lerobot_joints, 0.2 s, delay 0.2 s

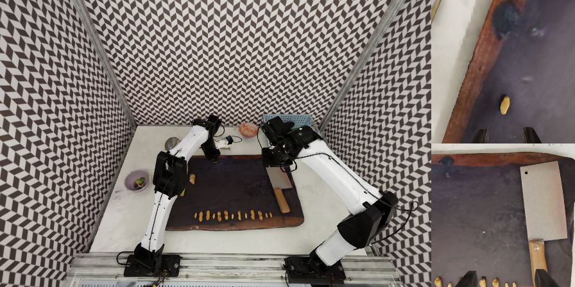R joints 31 96 100 -76 10 27, 326 -141 233, 34 1 -94, 4 -100 0, 50. L joints -24 137 126 -71 7 41, 453 88 81, 8 -17 -98, -90 -43 0, 29. Camera -101 74 865, 63 0 -77, 1 -100 1
{"right_j1.pos": 31.0, "right_j2.pos": 95.8, "right_j3.pos": 99.7, "right_j4.pos": -75.6, "right_j5.pos": 9.5, "right_j6.pos": 27.2, "right_grip.pos": 52, "left_j1.pos": -23.7, "left_j2.pos": 136.6, "left_j3.pos": 126.4, "left_j4.pos": -70.7, "left_j5.pos": 7.1, "left_j6.pos": 40.6, "left_grip.pos": 31}

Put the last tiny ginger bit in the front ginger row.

{"right_j1.pos": 31.0, "right_j2.pos": 95.8, "right_j3.pos": 99.7, "right_j4.pos": -75.6, "right_j5.pos": 9.5, "right_j6.pos": 27.2, "right_grip.pos": 52, "left_j1.pos": -24.1, "left_j2.pos": 138.3, "left_j3.pos": 126.0, "left_j4.pos": -68.8, "left_j5.pos": 7.0, "left_j6.pos": 39.7, "left_grip.pos": 30}
